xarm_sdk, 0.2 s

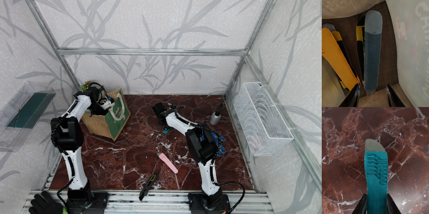R 426 -113 73, 43 -18 -88, -41 -91 -2, 29. L 444 286 100, 8 -25 -97, -51 -84 17, 39. Camera -120 -62 929, 63 0 -78, 1 -100 0
right.set_servo_cartesian([425.9, -112.7, 72.7, -179.0, -27.8, -24.5])
right.set_gripper_position(255)
left.set_servo_cartesian([444.1, 286.1, 100.0, 170.0, -11.4, -29.1])
left.set_gripper_position(352)

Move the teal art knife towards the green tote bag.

right.set_servo_cartesian([421.6, -85.8, 82.8, -179.9, -29.5, -29.8])
right.set_gripper_position(155)
left.set_servo_cartesian([439.1, 286.6, 100.1, 170.1, -10.2, -29.0])
left.set_gripper_position(350)
